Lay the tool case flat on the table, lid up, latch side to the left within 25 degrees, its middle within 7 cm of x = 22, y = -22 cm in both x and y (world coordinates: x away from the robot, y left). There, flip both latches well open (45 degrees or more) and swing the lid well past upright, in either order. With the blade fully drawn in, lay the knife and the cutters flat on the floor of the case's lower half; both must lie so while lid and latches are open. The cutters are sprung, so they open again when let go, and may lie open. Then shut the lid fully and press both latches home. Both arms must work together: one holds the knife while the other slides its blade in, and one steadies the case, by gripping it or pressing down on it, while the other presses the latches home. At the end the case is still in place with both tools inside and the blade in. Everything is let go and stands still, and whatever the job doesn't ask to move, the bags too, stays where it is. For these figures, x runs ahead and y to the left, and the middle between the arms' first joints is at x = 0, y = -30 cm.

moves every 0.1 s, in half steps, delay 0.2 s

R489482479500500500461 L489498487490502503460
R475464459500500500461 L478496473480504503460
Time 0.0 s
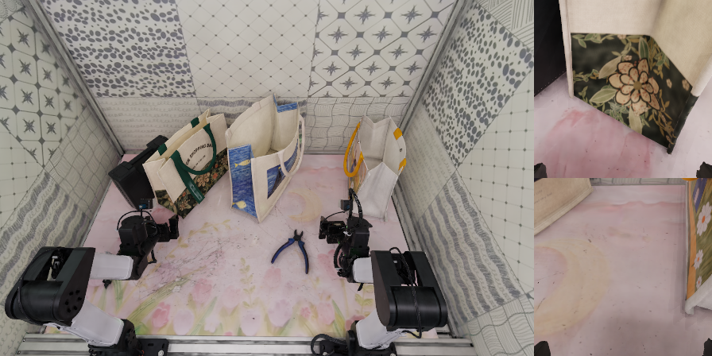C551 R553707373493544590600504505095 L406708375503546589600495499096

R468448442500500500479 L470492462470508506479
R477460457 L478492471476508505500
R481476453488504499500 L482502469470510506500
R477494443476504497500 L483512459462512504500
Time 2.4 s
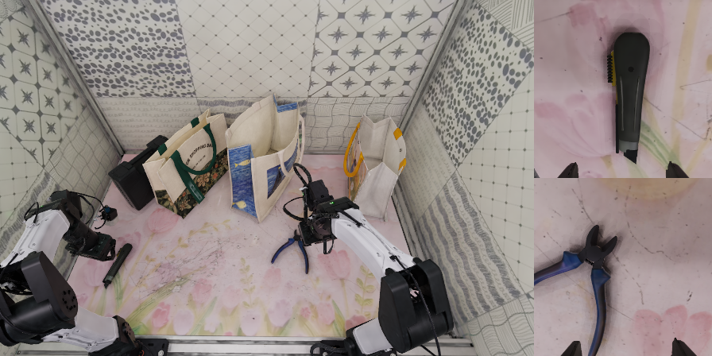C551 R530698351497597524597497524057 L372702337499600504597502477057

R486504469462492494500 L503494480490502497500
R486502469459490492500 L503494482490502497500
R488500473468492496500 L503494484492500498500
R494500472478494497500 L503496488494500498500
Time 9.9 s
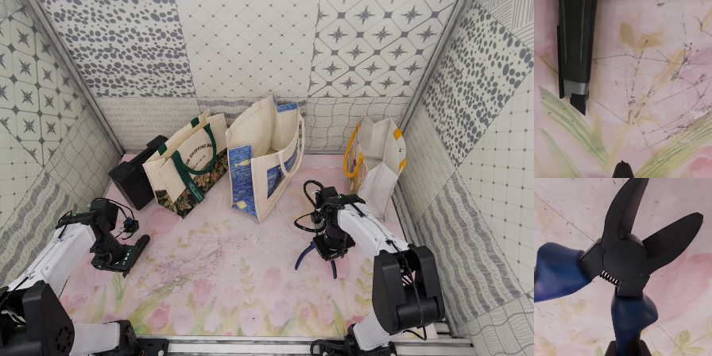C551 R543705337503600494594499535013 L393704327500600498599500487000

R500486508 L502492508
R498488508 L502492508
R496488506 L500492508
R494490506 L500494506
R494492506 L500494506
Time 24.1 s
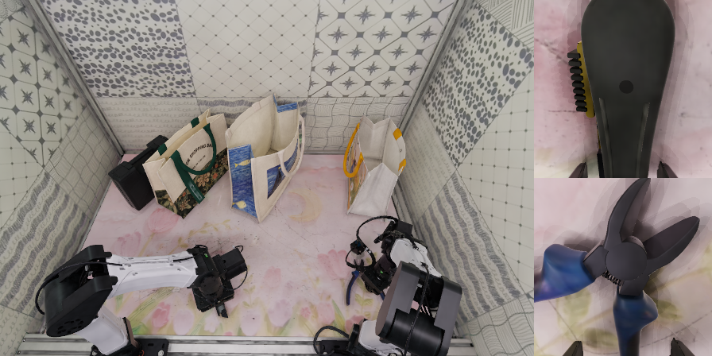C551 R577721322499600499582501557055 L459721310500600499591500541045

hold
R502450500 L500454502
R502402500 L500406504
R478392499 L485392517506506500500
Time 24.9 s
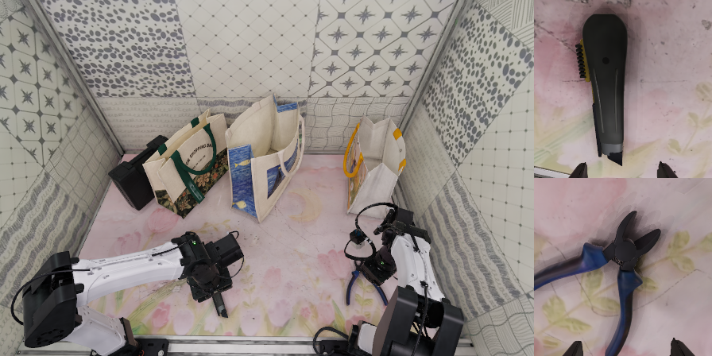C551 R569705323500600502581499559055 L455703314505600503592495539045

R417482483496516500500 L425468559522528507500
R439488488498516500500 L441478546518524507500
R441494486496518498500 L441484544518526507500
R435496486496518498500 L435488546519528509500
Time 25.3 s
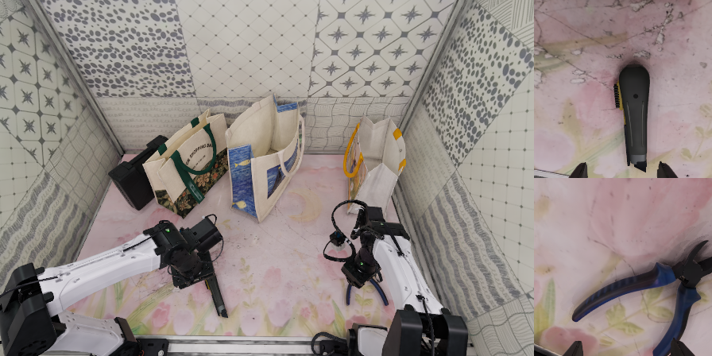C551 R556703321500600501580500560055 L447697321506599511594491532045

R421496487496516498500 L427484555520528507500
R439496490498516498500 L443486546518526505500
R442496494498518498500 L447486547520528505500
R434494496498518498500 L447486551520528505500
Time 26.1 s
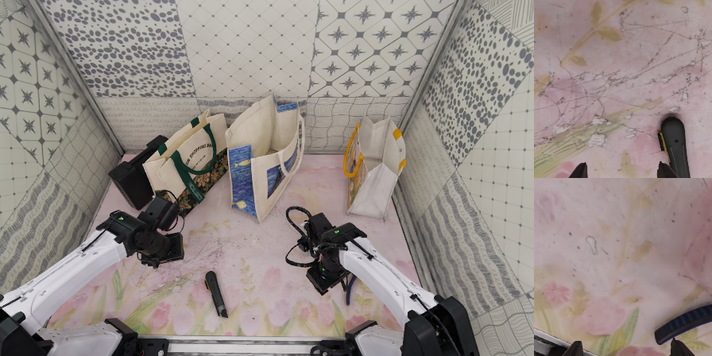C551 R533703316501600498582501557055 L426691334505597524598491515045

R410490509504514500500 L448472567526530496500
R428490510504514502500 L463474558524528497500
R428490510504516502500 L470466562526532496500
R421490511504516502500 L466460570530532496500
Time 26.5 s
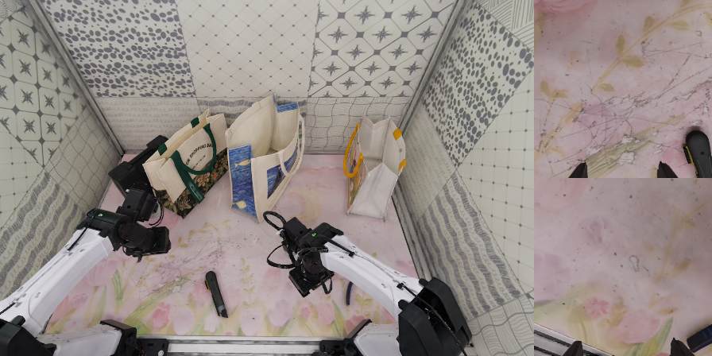C551 R521702315502600497584500554055 L417690340507596528599491506045

R406492508504514502500 L455454581532532496500
R422494509504512502500 L464464570528528498500
R424494509502514502500 L470466572528532498500
R420494507502512502500 L469464576530534498500
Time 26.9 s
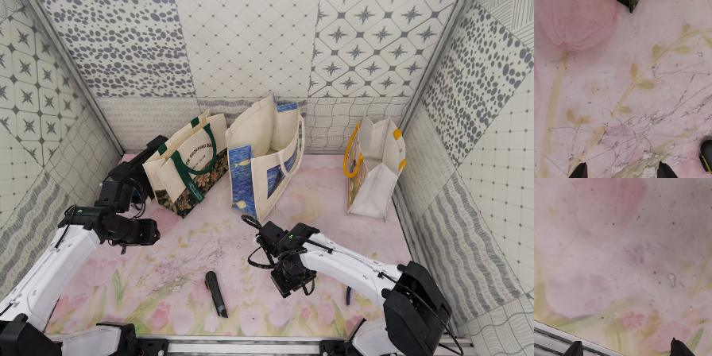C551 R510702314502600498586500551055 L409685347512593536599489495045

R406494506502510502500 L459456587532532496500
R424496505502510502500 L469460578530528498500
R424496503502510502500 L475458578532530498500
R420496503502510502500 L473456580532532498500
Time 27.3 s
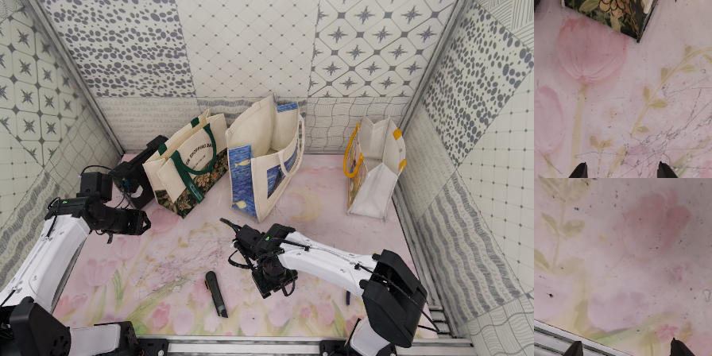C551 R496701313501600498588500548055 L402681356518589542598488482045

R406496500502510500500 L463452590534532498500
R426498500500508500500 L471458580530528498500
R430498500500510498500 L475458578532530498500
R430498498500510496500 L475456578532532498500
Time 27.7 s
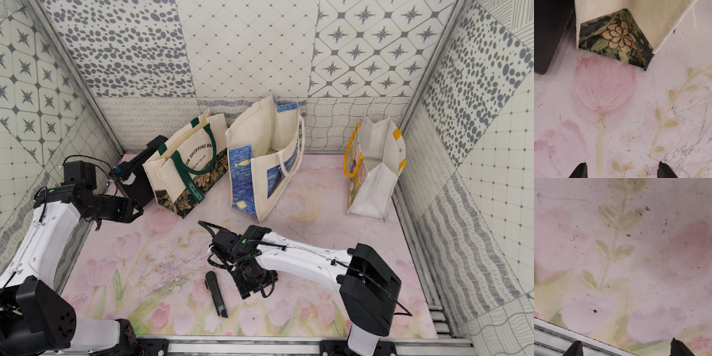C551 R483701313500600499589501546055 L396676365524584548595489471045

R414498497500508498500 L465450586534532498500
R430502496500506498500 L474458574530528498500
R436502498500506496500 L478464571528528498500
R432502498500508494500 L478466573526528496500
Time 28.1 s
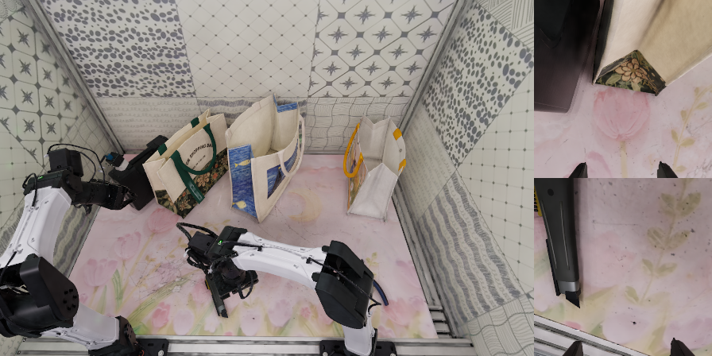C551 R471700312499600499590501544055 L390670375530579554591493460045

R416502497500508496500 L471464586528528496500
R434506496500506496500 L476472572524524497500
R470508498498504494500 L484482573520520497500
R498506500498504492500 L489488579516518497500
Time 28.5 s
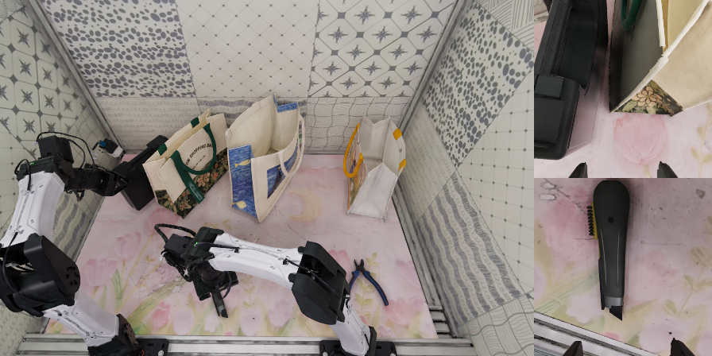C551 R459699311498600500590502543055 L385667385536574557587496451045

R502506504500504494500 L485490591516516497500
R498506504 L491498575514512497500
R496506506 L498504562510510497500
R496508506 L501504556508508498500
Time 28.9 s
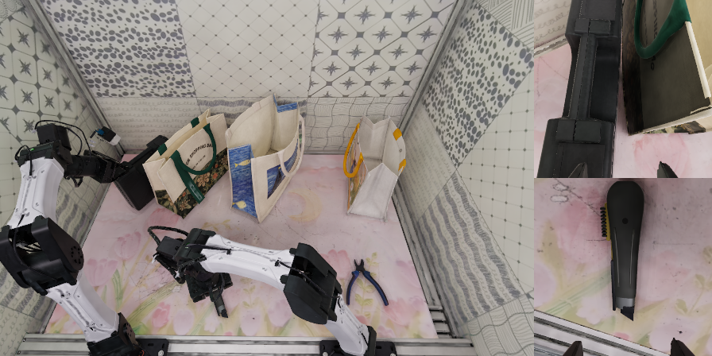C551 R459699310500600499591501541055 L382666396539571559584498446045

R496508506 L500500558510506497500
R498506504 L503504552508506498500
R498502504 L507508544506506496500
R500500504 L507504542506506496500
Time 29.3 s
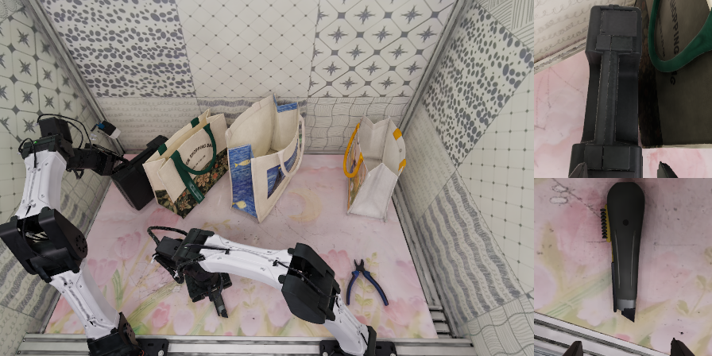C551 R458700310501600499591500541055 L380666402539571559584499446045

R500498504 L506506538506504496500
L508506536506504496500
L508506534504504496500
L508506536506504496500
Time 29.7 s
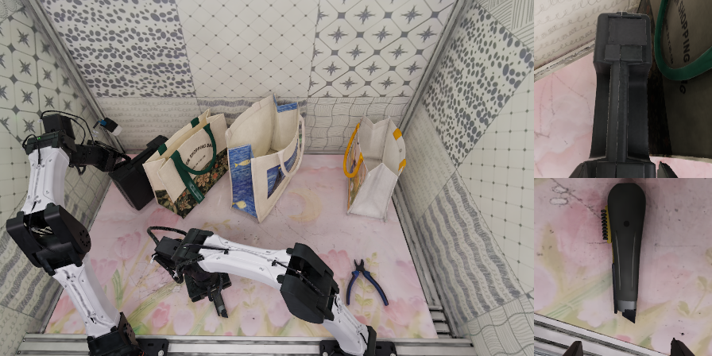C551 R458700311501600499591500541055 L380667406540570559584499445045

L506506530506504496500
L507508522504502496500
L507504522504502496500
L507502522506502496500
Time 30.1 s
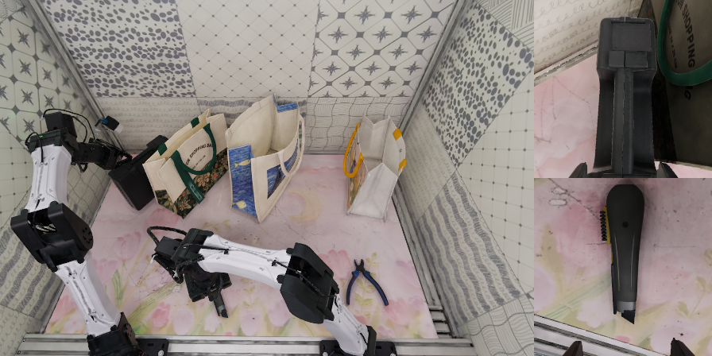C551 R458700311501600499591499541055 L380667408540570559583499445045

L507504522506502496500
L507506520504502496500
L505506518504502496500
L503502514
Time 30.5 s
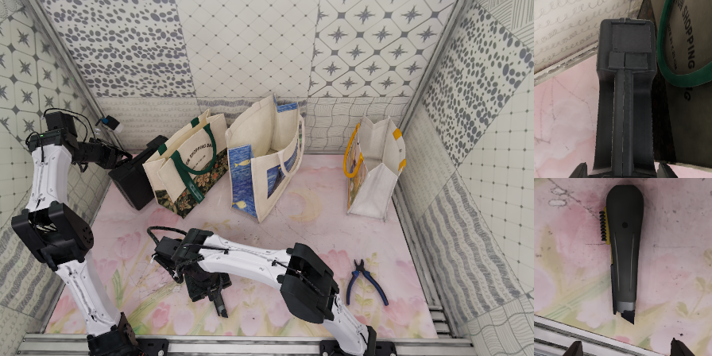C551 R458700311501600499591499541055 L381667409540570559583498445045

L501494510
L500490506
L500492502
hold
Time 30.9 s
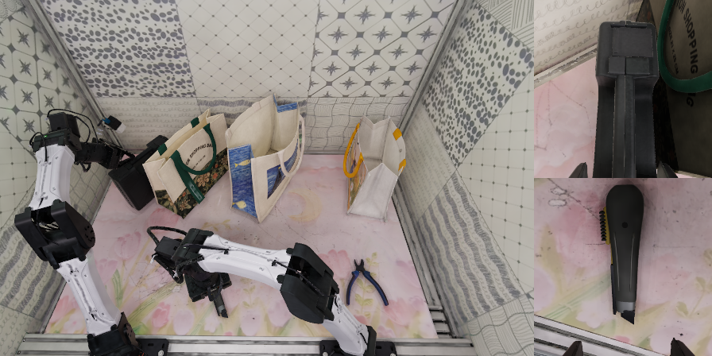C551 R458700311501600499591499541056 L381668410542569559583498444045

hold
hold
R500522500 L490490473494500504500
R500546498 L483476445491500509500
R502558498 L478468431487500511500
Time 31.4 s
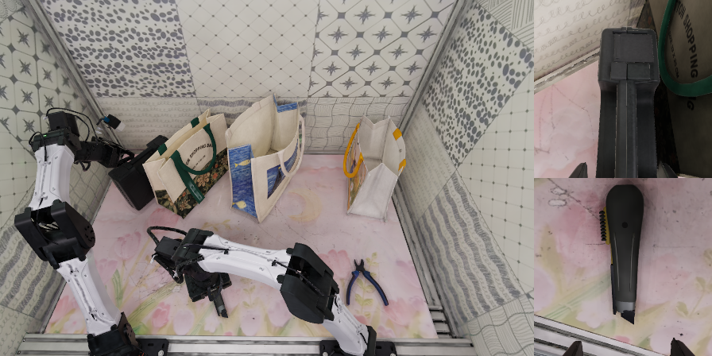C551 R458700311501600499591499541056 L381667411542568560583498444045

R502564498 L465470420481502519500
R494556500 L453470417479500525500
R492552502 L449484417476500528500
R494540500 L464504434477500519500
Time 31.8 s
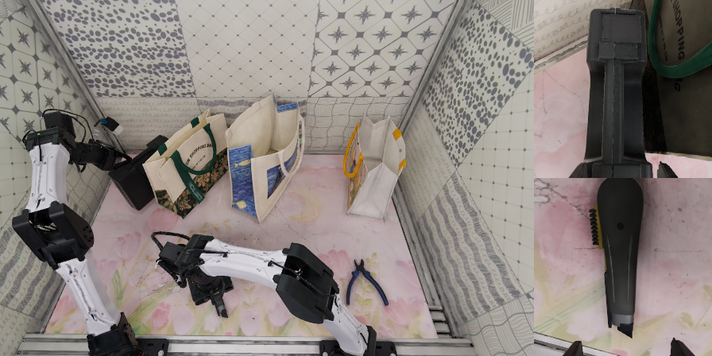C551 R459708310502600499591499541056 L379664404540574555582498443045

R498542500 L477514451481502513500
R500544500 L486520469485502509500
R502548500 L487516477488502507500
R502540500 L485514483492500506500
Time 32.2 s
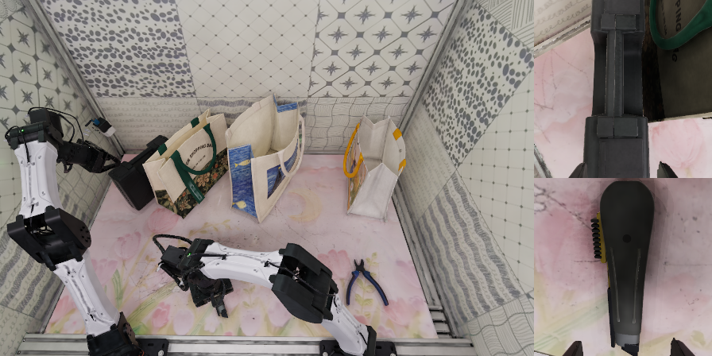C551 R458712311500600500591500541056 L376663397536579550582499443045

R502536498 L485512485492500506500
R502532498 L487512489494498504500
R504532498 L491510491
R504534498 L496506496
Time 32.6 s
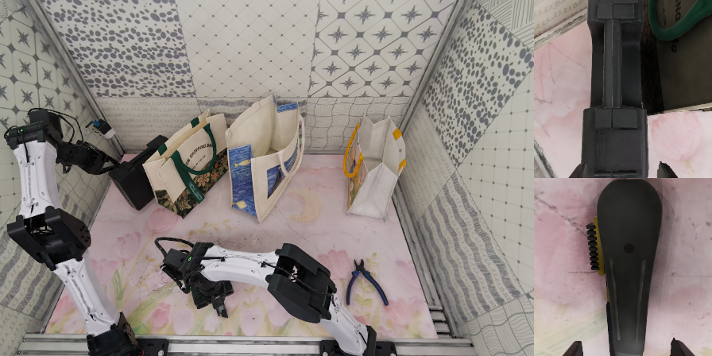C551 R458716311500600500591500541056 L375663396534581548582500443045

R506536498 L500502496
R506536498
R506530498
R506522498
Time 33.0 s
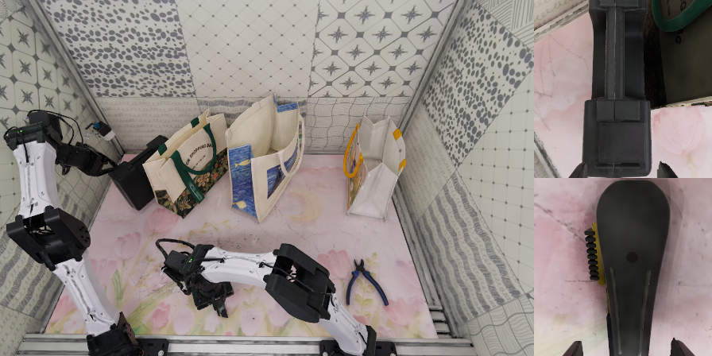C551 R458719311500600500591500541056 L374665396533582547582499443045

R506518498 L500496500
R508516498 L500494500
R508516496 L500494500
R508516496 L502494500
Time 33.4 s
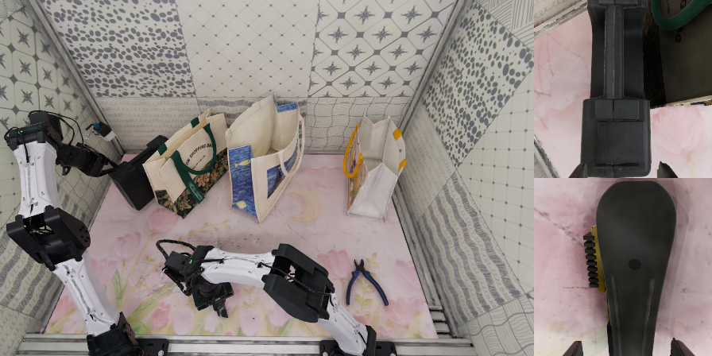C551 R458720311500600500591500541056 L374665395533582547582499443045

R508514496 L502494500
R504510498 L502494500
R502506500 L502494500
L502494500
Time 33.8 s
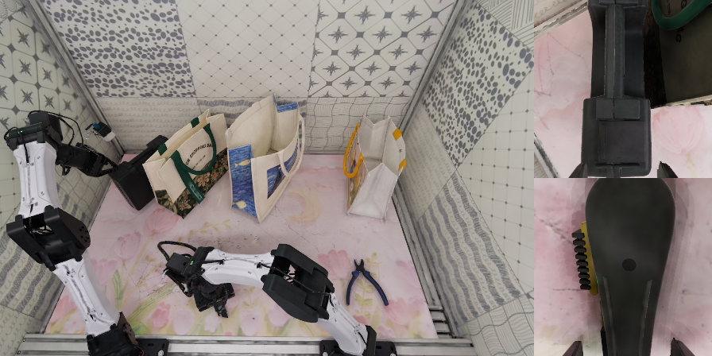C551 R459721310501600499591499541056 L374665395533582547582499443045

L502494500
L502494500
L502494500
L502494500
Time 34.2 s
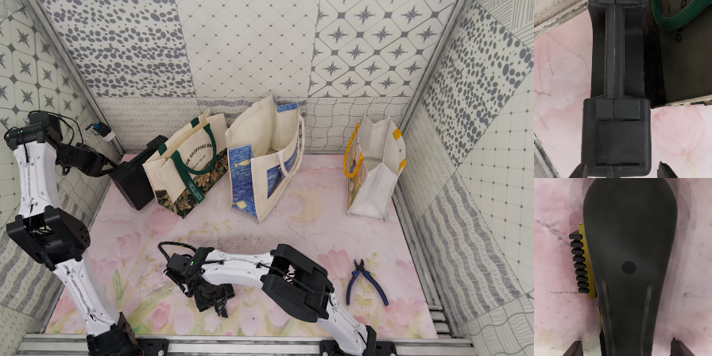C551 R459722310501600500591500541056 L374665395533582547582499443045

L502494500
L502494500
L502496500
L502496500
L502496500
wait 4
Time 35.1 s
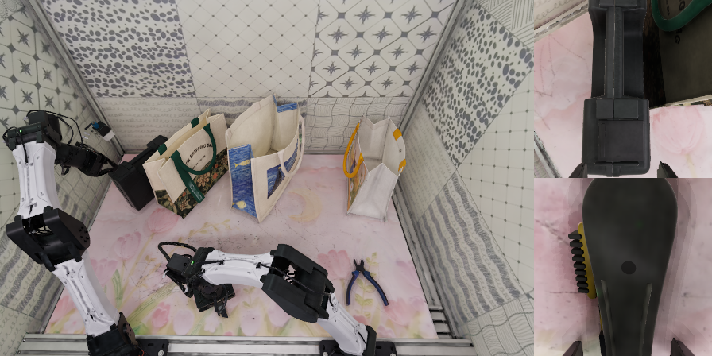C551 R459722310501600500591500541056 L374664395533582547582499443045

R500500500498500500460 L508490502504502496500
R500500500498500498460 L516476501508502494500
R500500498498500500463 L526484528515502489500
R500500498498498500475 L531496556519502485500
R500498498498498500475 L526506561517500487500
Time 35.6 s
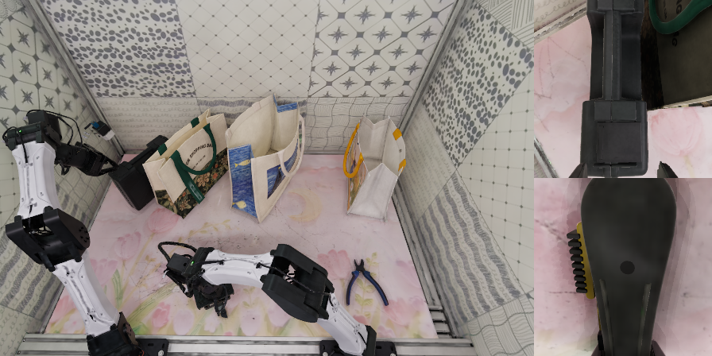C551 R459722310501600500591499541026 L375662396535579550582499443045

R500498498498498500475 L529518576519500487500
L531534586519500483500
L525534579515500485500
L516524559511500489500
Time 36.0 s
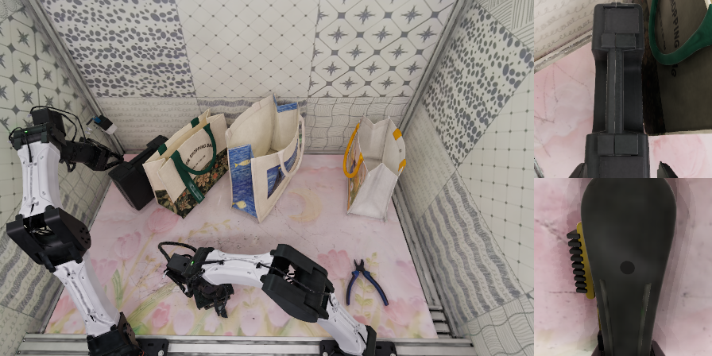C551 R459722310501600500591499541026 L380663404540572557582499443045

L506522540506500494500
R500470498 L502524526
R498438498 L501528522
R498412500 L501530520
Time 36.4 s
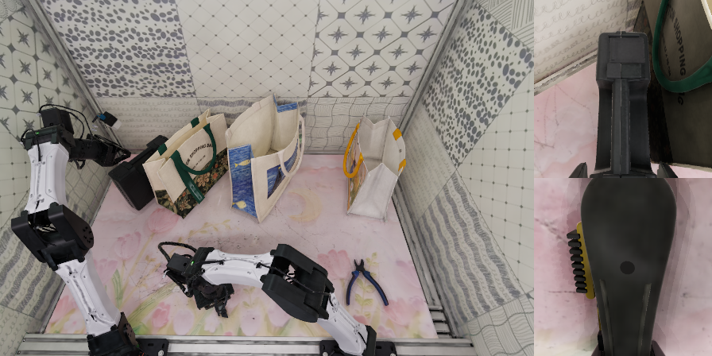C551 R459721310502600499591499542026 L381662408541568560582501443045

R492416504 L501530518
R513416511 L501524516
R533412518 L503510510
R544398525504502506490 L502496506
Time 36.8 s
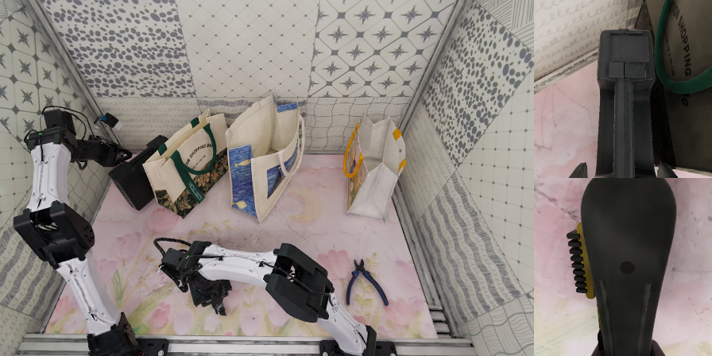C551 R459714310504600497591498542026 L381667410542569559582498443045

R556406539507502510490 L500490502
R565426544507502512490 L500492500
R577452547507500510490
R560472534506500506490
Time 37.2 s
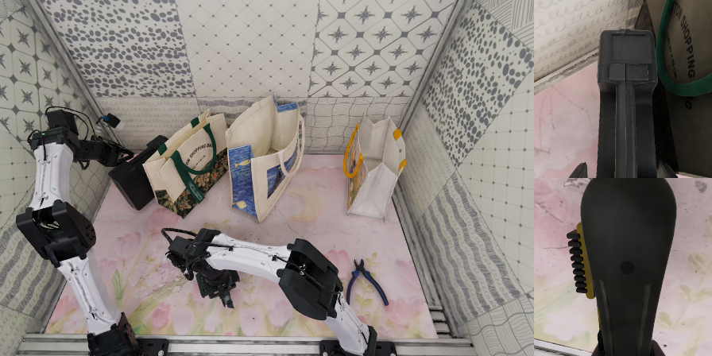C551 R467705315504600496591498541026 L381666411543568559582498443045

R554478537506498508490
R553478541509496511490
R565476546509496511490
R549470543511498513490
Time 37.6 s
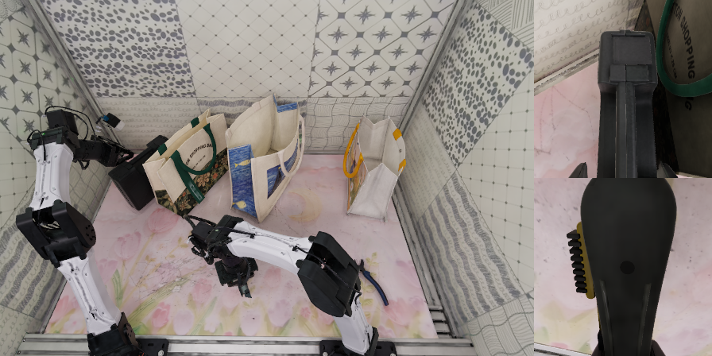C551 R479705319507600494591496541026 L381666411543568559582498443045

R547472543511498513490
R551476543511496511490
R565480546511496509490
R551478541511496509490
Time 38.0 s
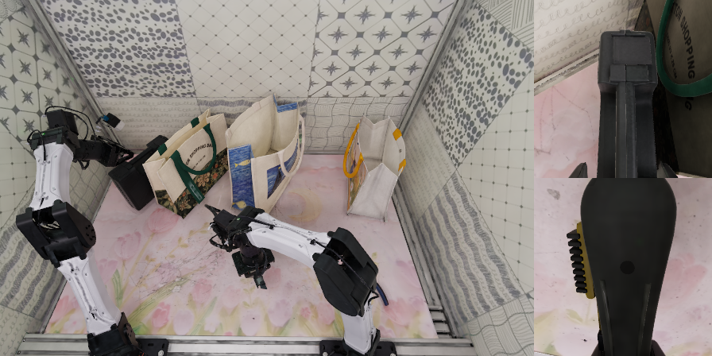C551 R491704326506600494592497540026 L381666411543568559582498443045

R551478543511496511490
R553480545513494511490
R565482548511494509490
R553480541513496509490
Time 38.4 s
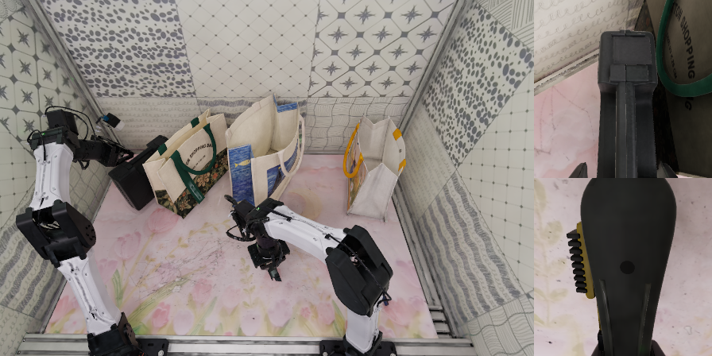C551 R500704331505600493592499540026 L381666411543568559582498443045

R551480541513496509490
R557482543512494507490
R567482548512494507490
R555482543512496507490
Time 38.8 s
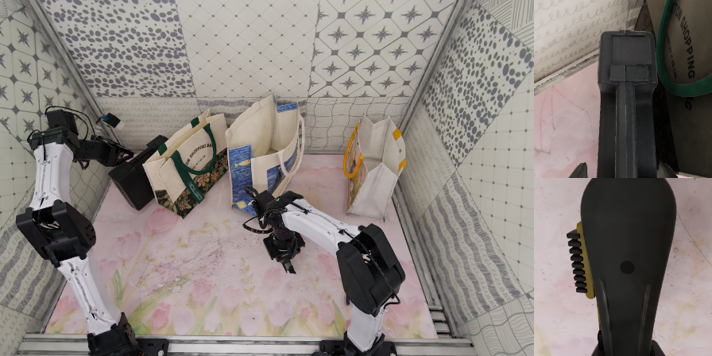C551 R510704336504600493592500540026 L381666411543568559582498443045

R555482541512494505490
R557482543512494505490
R567482548512494505490
R557484541512496505490
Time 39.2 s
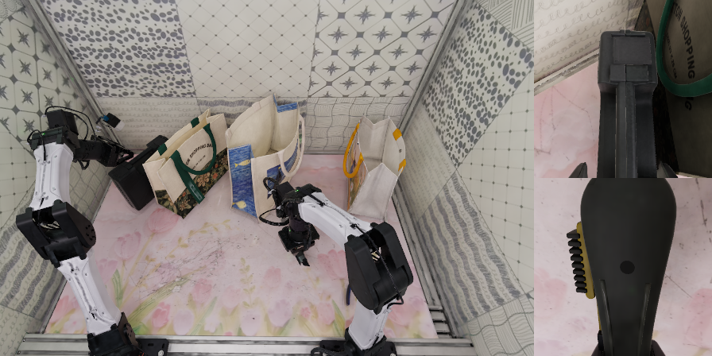C551 R520705342502600492592501540026 L381666411543568559582498443045

R555484541514494503490
R559484545514494503490
R569486552512494503490
R557486547512496501490
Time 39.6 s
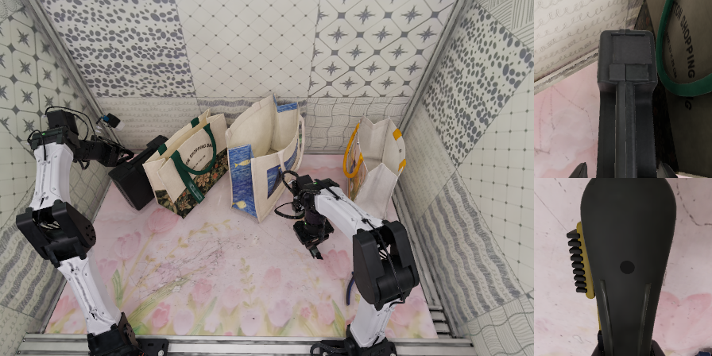C551 R531705347501600493592502540026 L381666411543568559582498443045

R555490551512494501490
R557498553512494501490
R564500556512494501490
R551522551512498501490
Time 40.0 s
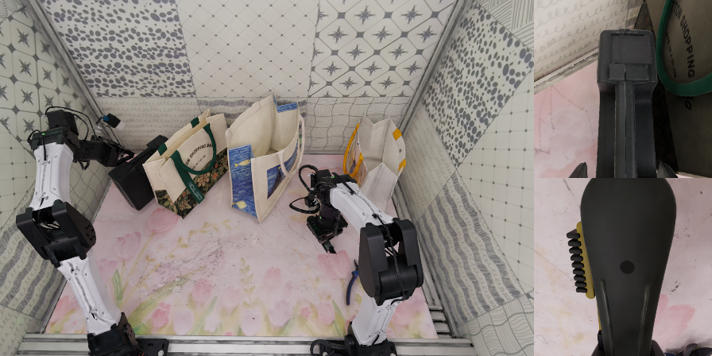C551 R541705352501600493592502540026 L381666411543568559582498443045

R529534540512496499490
R512538531512494499490
R503526520510496499490
R503512516510498499490
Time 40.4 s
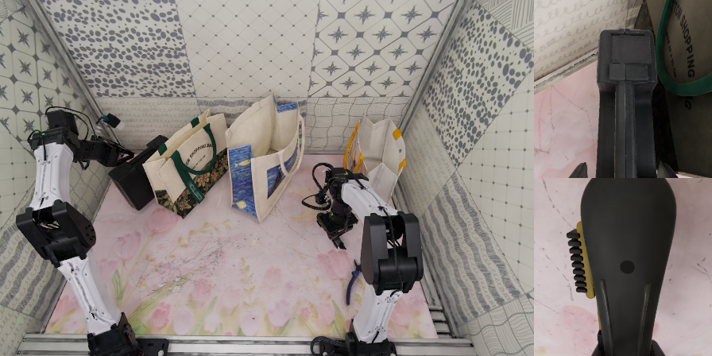C551 R549710357500600494592502540026 L381666411543568559582498443045

R501508516510500499490
R501514514510500499490
R501522510508500500490
R500524508508500500490
